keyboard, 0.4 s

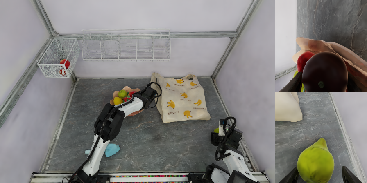R 493 844 346, 37 69 63, 93 -30 -21, 75. L -11 827 608, -28 66 70, 31 75 -59, 69. Camera 891, 0 78 63, 100 1 0

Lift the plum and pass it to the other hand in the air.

R> a51 r67 s11 i6 q4 j10 z17 L> f1 w1 x1
